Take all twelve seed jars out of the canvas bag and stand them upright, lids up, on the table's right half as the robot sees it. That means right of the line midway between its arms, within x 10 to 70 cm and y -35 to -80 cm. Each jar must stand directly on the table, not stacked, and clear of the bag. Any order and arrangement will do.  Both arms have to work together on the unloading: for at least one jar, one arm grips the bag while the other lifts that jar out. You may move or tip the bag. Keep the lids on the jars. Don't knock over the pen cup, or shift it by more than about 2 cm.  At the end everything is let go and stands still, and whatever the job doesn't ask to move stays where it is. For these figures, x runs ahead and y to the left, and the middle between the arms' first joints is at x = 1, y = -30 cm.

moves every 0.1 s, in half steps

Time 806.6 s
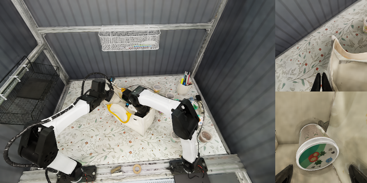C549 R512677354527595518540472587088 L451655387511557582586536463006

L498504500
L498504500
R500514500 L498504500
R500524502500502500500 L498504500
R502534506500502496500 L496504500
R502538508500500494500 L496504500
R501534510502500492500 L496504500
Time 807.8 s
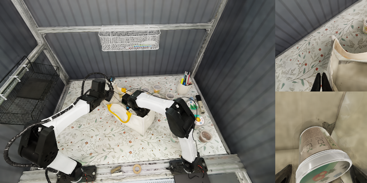C549 R513685353532593517538471588091 L451655388511557582586536464006

R497520514506504500500 L496504498
R495524512504504502500 L496504500
R493524512504504504500 L496504500
R493522510 L496504498
R495522510 L496504498
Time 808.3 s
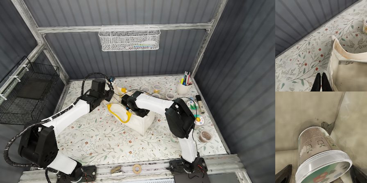C549 R513686353533592519537469587091 L451655388511557582586536464006

R495522510 L496504498
R495520510 L496504498
R495522510 L496504498
R495520510 L496504498
R495520510 L496504498
R495520510 L496504498
R495520510 L496504498
R495520510 L496504498
R495520510 L496504498
R495520510 L496504498
R495520510500504504494 L496504498
R495520510500504504494 L496504498
R496520508500504504494 L496504498
R494520504498504504500 L496504500
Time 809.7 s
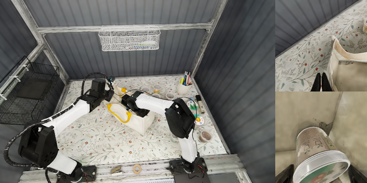C549 R513686354534592520537467587085 L451655388511557582586536464006

R494520504498504504500 L496504498
R494520502496504504500 L496504498
R494520502496504504500 L498504498
R494520502496504504500 L498504498
R494510502496502506500 L498504498
R496498500496500506500 L498504498
R494486498496500508500 L498504498
R492474496495500510500 L498504498
R490460493495500514500 L498504498
R490450491493500516500 L498504498
R490440491497500516494 L498504498
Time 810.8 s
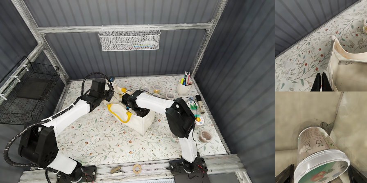C549 R513685354532593517539471588083 L451655388511557582586536464006

R490430493499500514494 L498504498
R494434500503500512492 L498504498
R496444502506500508495 L498504498
R500454502506498506500 L500504498
R502458504506498506500 L500504498
